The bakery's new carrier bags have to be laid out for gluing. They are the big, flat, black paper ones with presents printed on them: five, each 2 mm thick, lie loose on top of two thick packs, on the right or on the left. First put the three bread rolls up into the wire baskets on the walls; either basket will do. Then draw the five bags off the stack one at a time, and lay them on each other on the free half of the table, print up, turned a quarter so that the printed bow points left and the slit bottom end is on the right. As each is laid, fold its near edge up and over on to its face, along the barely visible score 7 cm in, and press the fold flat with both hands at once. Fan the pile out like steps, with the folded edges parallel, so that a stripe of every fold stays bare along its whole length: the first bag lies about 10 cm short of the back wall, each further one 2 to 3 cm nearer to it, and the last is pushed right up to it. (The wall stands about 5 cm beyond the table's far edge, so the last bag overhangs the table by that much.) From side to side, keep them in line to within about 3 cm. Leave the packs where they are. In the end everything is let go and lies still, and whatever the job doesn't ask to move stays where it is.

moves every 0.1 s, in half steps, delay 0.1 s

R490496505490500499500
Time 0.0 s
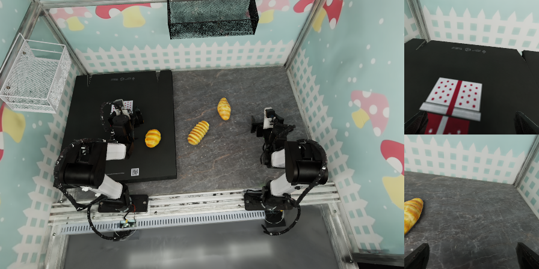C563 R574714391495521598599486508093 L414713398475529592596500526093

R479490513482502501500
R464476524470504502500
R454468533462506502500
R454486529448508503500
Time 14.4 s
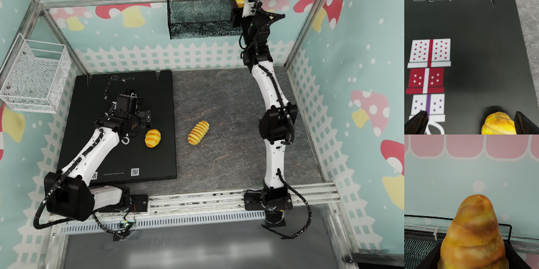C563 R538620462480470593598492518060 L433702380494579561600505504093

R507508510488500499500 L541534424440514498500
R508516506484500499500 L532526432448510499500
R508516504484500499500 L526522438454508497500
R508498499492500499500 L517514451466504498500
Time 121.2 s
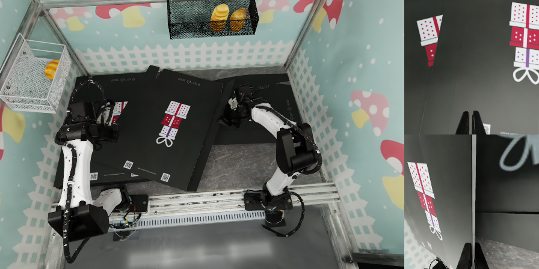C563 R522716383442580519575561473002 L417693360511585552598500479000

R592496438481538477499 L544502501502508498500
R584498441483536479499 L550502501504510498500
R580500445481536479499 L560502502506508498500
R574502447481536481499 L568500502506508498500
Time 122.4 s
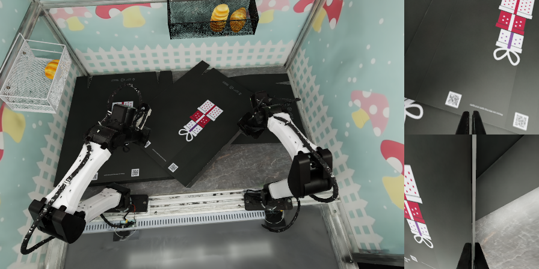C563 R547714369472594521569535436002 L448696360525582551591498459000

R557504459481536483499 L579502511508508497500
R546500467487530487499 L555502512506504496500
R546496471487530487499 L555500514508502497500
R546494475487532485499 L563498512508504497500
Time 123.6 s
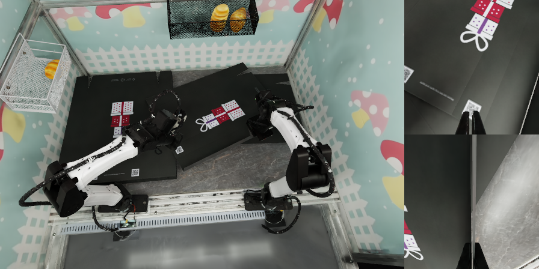C563 R559716365490599508546512412002 L479702359535581548581499442000

R542512497477536485499 L597470520515510489500
R539508492481530485499 L573474519513508491500
R539508492481532485499 L573472519513506489500
R538508494479532485499 L577472521513508489500
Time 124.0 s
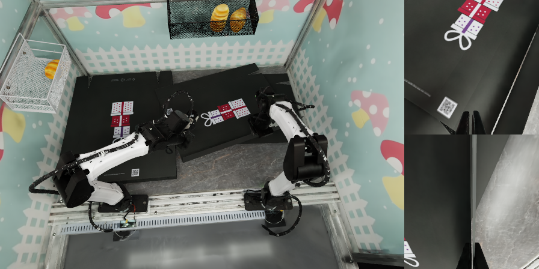C563 R561717368493600502536504407002 L490703360539579547578499437000

R542514501475536484499 L599476520515512489500
R539512492479530485499 L575476517513508489500
R535514492479528485499 L565486520513508489500
R531512490479526485499 L557490524515506487500
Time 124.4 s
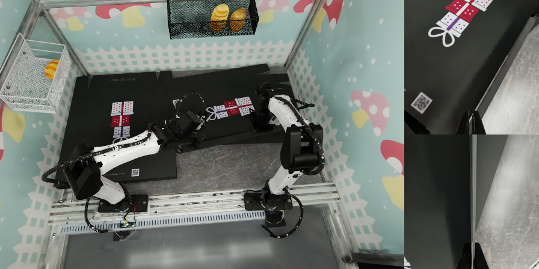C563 R563720371495600495525497403002 L501705360543577546574499432000

R530514496477526485499 L561496524515506487500
R531512490481524485499 L553494519513506489500
R527510484483520487499 L535496518513504491500
R519506479483516491499 L523498519513504491500
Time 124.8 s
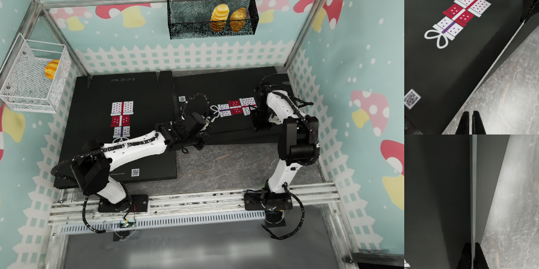C563 R565723375499600490517490402002 L507707362547574548572499431000

R513506479482514495499 L515504517512502493500
R511508477482512495499 L509514515510502495500
R510506475484512497499 L507516512508502497500
R510504475484512497499 L507512514508502497500
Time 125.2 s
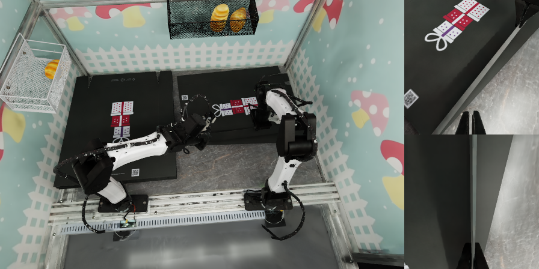C563 R566724377500599488514488402002 L508709363550571550572498430000

R510504475484512497499 L509510515508502495500
R510506475484512497499 L507510514508502495500
R510506475484510497499 L505506512506502496500
R510506473486510497499 L505500512506502498500
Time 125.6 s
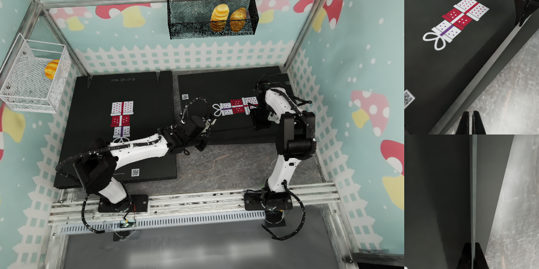C563 R566725377500599487513487402002 L509711364551570550571499430000

R510506473486510497499 L505496510
R510506473486510497499 L505496510
R510506473486510497499 L503498508
R510506473486510497499 L503498508
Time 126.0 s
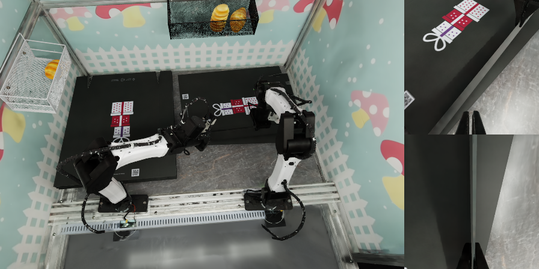C563 R566725378500599486513486402002 L509711364551569551571499430000

R510504475488508497499 L501498508
R508504476488504497499 L502498506
R505504480492502497499
R503504484494500498499
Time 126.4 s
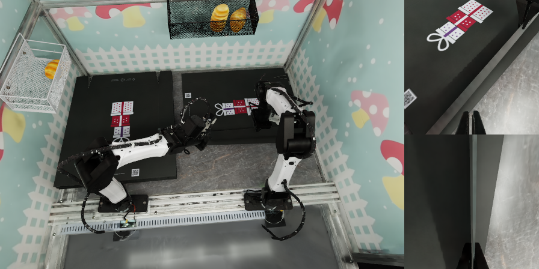C563 R567725376500599484509484402002 L509711365552568552571500429000

R503504484494500498499
R503504484494500498499
R503504484494500498499
R503504484494500498499
R503504484494500498499
R503504486494500498499
R503504486494500498499
R503504486494498498499
R503504486494498498499
R503504486494498498499
R503504486
R503504486
R503504486
R501504480
R502504474
R502504474494500498499
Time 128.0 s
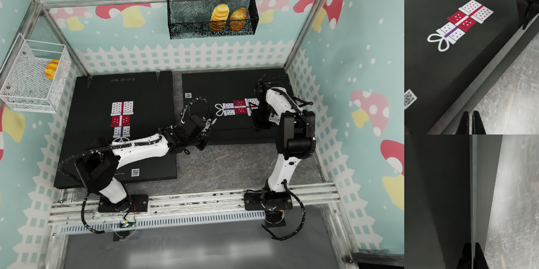C563 R567725376500599483508483402002 L509711366552568552571500429000

R501502480
R500500500500500500499
R500500500
hold
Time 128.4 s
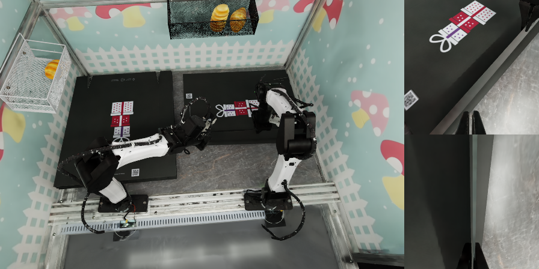C563 R567725374500598481507481402002 L509711366552568552571500429000

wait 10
R498500504
R496498506
R495496510500500500499
R493496512
R493496512
R493496514
R493496514
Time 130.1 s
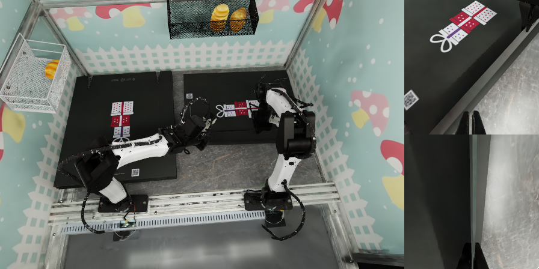C563 R567725373500598480506480402002 L509711366552568552571500429000

R493496514
R495496514
R497496514
R497496514506500500499
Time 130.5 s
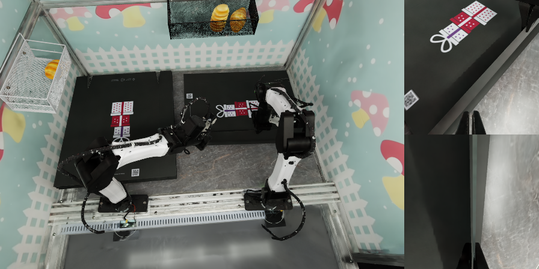C563 R567725374500598479506479402002 L509711366552568552571500429000

R497496514506500500499
R497496512506500500499
R497496512506500500499
R497496510506500500499
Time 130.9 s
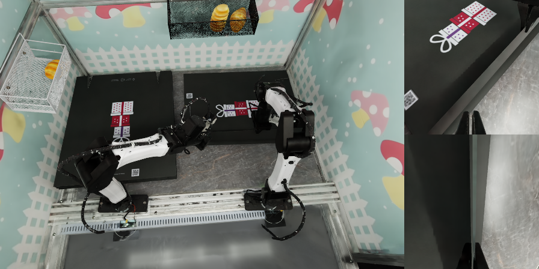C563 R567725374500598479506479402002 L510711366552568552571500429000

R499496510
R499496508
R500496506
R500496504
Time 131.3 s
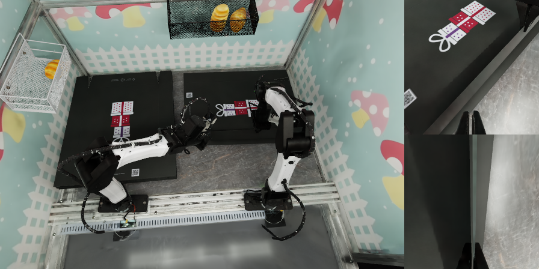C563 R566725375500598480505480402002 L510711366552568552571500429000

hold
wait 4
R498498528514496501540 L498510500496500504500
R495500554524492502540 L498518502492500507500
R494500562526492502540 L497530510487500511500
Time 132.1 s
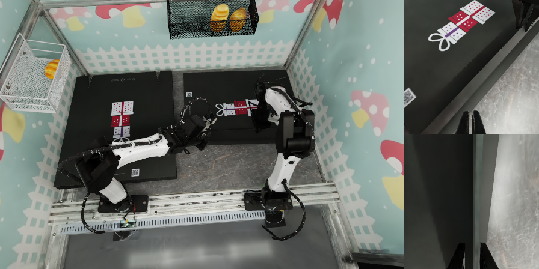C563 R566725377500599483506483402027 L510712366551569552571500429000

R495498554520492501516 L495538518485498515500
R495508546516494501508 L491542523483500517500
R497518542516494501500 L489542521481500519500
R498532538514494499500 L487548521479502521500
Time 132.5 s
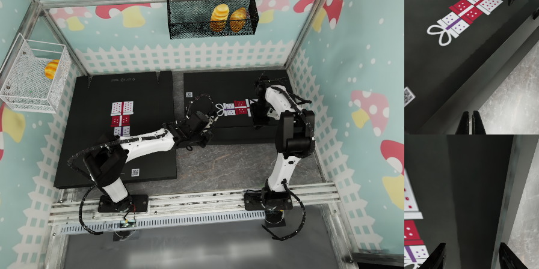C563 R565724386499600497506497400055 L510716370546575548572500431000

R498542532510494499500 L489554521479502521500
R499556520504494498500 L487566519479504521500
R499564508500494500500 L485574515481504521500
R500556500 L486558505485504515500
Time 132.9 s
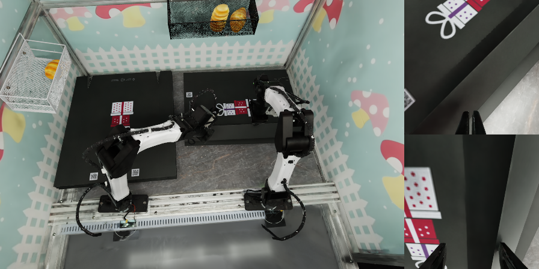C563 R565727392499600506507506400055 L510723375539583541573500431000

R500550496 L488552499489504509500
R500546494496496500500 L492544497494504506500
R501548490496496500500 L494544502496504504500
R501546486494496500500 L494542502498504504500
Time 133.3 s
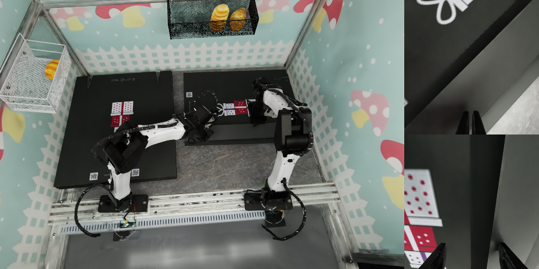C563 R565731393499600508507508401055 L508731376535587536572500431000

R501542486494496500500 L494538502
R501538486492496499500 L494532498
R501538482492496499500 L494534496
R499540482490496499500 L490540493
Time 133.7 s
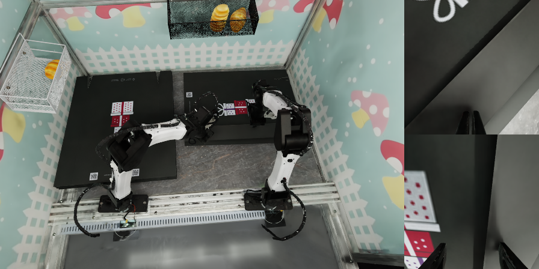C563 R565733393499600509507509401055 L509733377535586536572500431000

R501540480490496499500 L489544491
R501538480490496499500 L487546489496502504500
R499536480490496499500 L487538489
R499532480490496499500 L487530489
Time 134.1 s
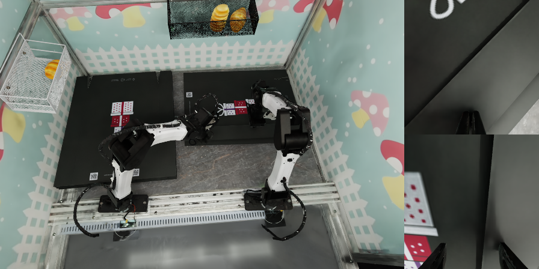C563 R565735393499600509507509401055 L509736377535586536572500430000

R501530480490496499500 L487526491
R501528480490496499500 L487524491
R501528480490496499500 L487526489
R501528480490496499500 L487526489
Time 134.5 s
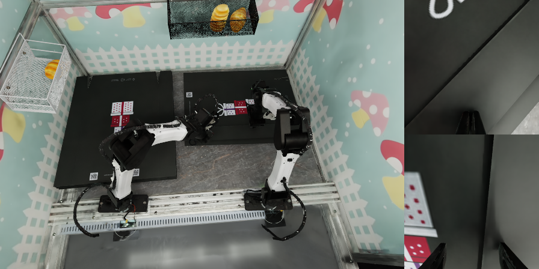C563 R565736393499600509507509401055 L509737377535586537572500430000

R501524482492496499500 L487522489
R501520484492496499500 L487520489496502506500
R501518484492496499500 L487520489494500506500
R501518484492498499500 L485520487494500506500
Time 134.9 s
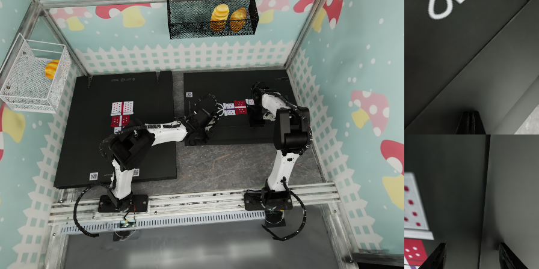C563 R565737393499600508508508401055 L510737378537585537571500430000

R501518484492498499500 L485520487494500506500
R501518484492498499500 L485520487494500508500
R501518484492498499500 L485520487494500508500
R501518484492498499500 L485520487494500508500
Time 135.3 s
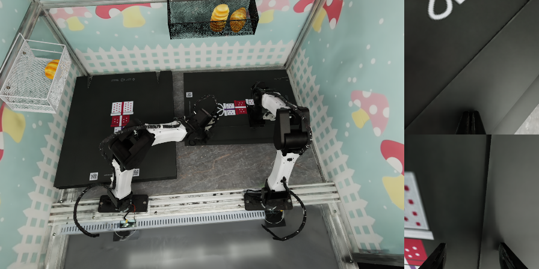C563 R565737393499600508508508401055 L510737378537585537571500430000

R501518484492498499500 L485520487494500508500
R501518484492498499500 L485520487494500508500
R501518484492498499500 L485520487494500508500
R501496492498500500500 L485520487494500508500
R500472500502500500500 L485520487494500508500
R500444500 L485520487494500508500
R500418502 L485520487494500508500
R498394504504498500500 L492498494496500504500
R494378506508496503500 L500476500500500500500
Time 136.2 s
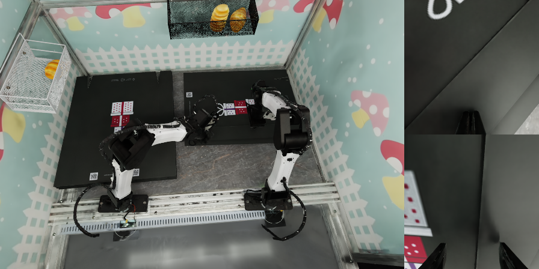C563 R565734392499600506508506401055 L510737378537585537571500430000

R467390488512484505500 L500452500
R442408472513472509500 L500430500
R436430468513470511500 L500422500
R428450465513466513500 L504400504
